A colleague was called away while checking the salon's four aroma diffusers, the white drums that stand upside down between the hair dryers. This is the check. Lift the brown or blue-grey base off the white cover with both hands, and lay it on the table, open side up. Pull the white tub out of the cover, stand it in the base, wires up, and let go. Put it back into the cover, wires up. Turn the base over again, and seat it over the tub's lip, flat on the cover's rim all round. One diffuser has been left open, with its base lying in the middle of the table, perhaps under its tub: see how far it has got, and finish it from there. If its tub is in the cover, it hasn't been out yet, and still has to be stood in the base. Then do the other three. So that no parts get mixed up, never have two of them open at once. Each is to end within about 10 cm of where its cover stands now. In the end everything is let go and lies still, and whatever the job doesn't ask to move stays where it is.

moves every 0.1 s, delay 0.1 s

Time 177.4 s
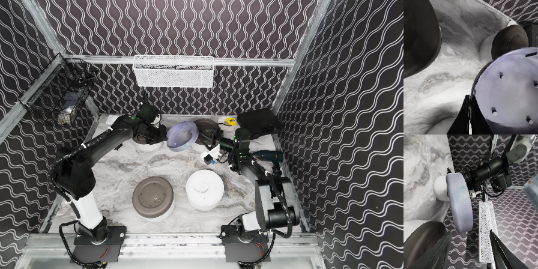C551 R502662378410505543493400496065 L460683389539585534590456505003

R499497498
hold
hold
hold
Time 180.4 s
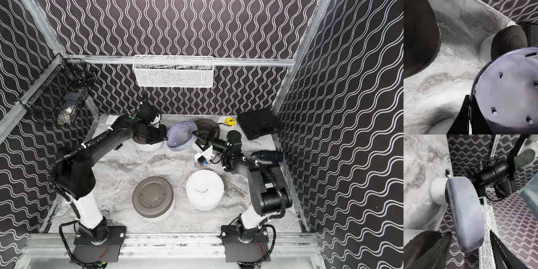C551 R494667380409501541495400492065 L460684389539585534590456505003

R500501499501500500463
R500500500501500500481
R500498500501500501486
R500498500501500501486
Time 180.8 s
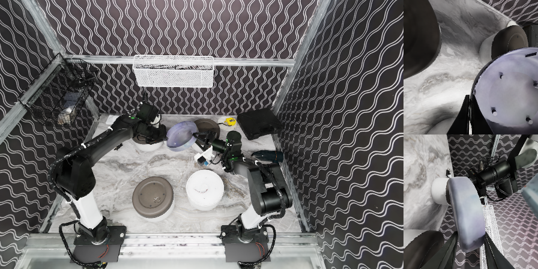C551 R494667380409502541495400493043 L460684389539586534590457505003

R500498500501500500486
R500497500
R500497500
R500497500
R500497500
R500497500 L501500500500500499532
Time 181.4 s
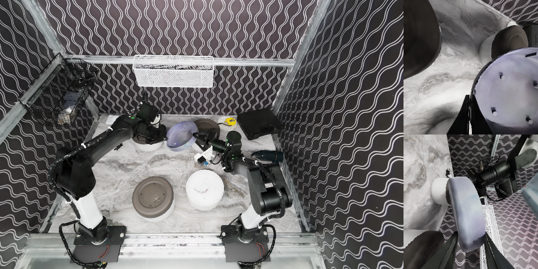C551 R494667380409501541495400493043 L460684389539586534590457505003

R500497500 L501500500500500499532
R500497500501500500487 L500500500500500500521
R500496500502500500488 L498501500
R500496500502500500488 L494495500
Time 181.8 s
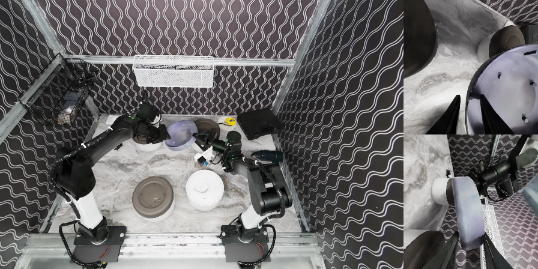C551 R494668380409502541495400493041 L461683389541585534589455505033

R500496500 L491489501
R500496500 L486480501
R500496500 L481476500
R501496498499500501490 L476477496499500504500
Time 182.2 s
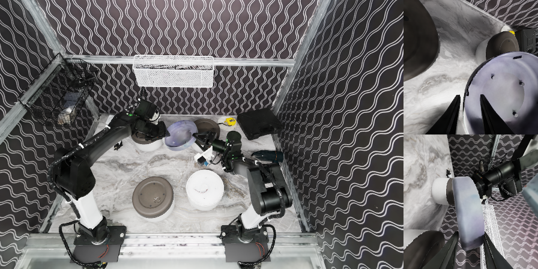C551 R494668380409502541495400493041 L460678391541583536589454505033

R502495497496500501490 L472480492499502506500
R505493491486500502490 L466487486501504509500
R508492486477500503490 L462489482503505511500
R512492479464502505490 L456489478507506513500
